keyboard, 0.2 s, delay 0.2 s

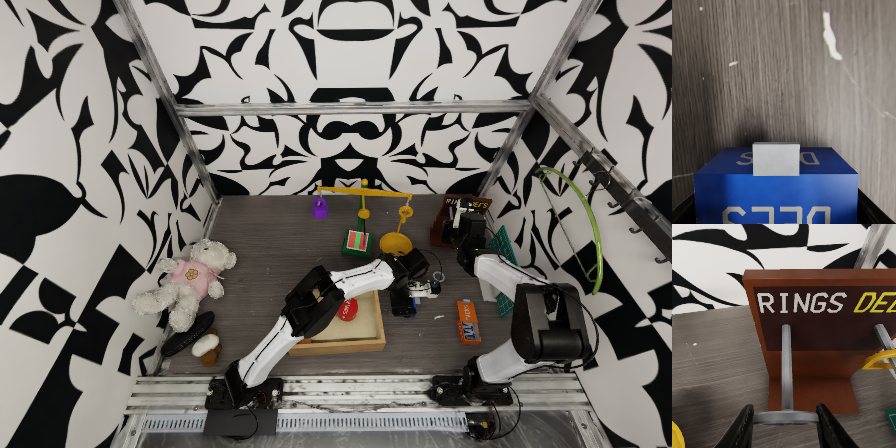R 387 739 585, 15 50 86, 99 -1 -17, 40. L 227 878 376, 36 93 -2, -3 -1 -100, 80. Camera 903, 0 78 62, 100 0 0

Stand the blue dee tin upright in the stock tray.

R> d1 f1 w4 x7 L> x10
